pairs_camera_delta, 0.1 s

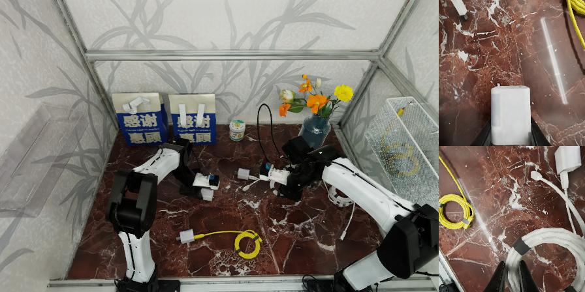R 211 164 806, -28 55 79, 40 -68 61, 16. L -69 182 905, 45 65 61, -21 74 -63, 35. Camera 875, 1 -63 -77

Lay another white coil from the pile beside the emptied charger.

R: position x=+24 y=+30 z=+46 rotation rx=+1.8 ry=-3.6 rz=-2.2 grip=-16 | L: position x=+73 y=-20 z=+15 rotation rx=+0.7 ry=-8.4 rz=-12.0 grip=-35
